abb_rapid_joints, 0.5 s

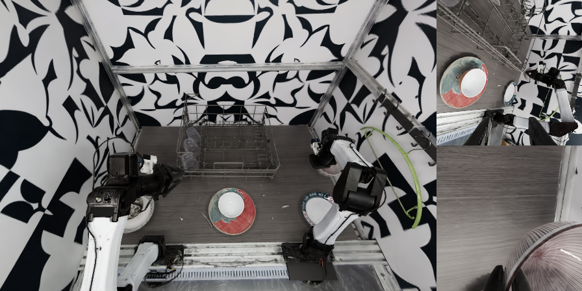R joints -17 104 81 -55 7 -19, 360 -442 101, 15 -18 -97, 0 -98 19, 7. L joints 0 49 73 -70 40 -54, 181 192 335, 50 -66 -55, 32 -45 83, 36. Camera -129 63 888, 63 -1 -78, -2 -100 0
T_ROB_R: MoveAbsJ [-16.8,104.5,80.8,-54.8,7.3,-19.5], vmax, fine, tool0;
T_ROB_R: g_MoveTo 7.2;
T_ROB_L: MoveAbsJ [-0.1,48.8,73.5,-69.6,39.6,-54.3], vmax, fine, tool0;
T_ROB_L: g_MoveTo 36.4;

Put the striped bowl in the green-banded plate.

T_ROB_R: MoveAbsJ [-16.7,103.3,81.3,-54.6,8.4,-19.5], vmax, fine, tool0;
T_ROB_R: g_MoveTo 0.0;
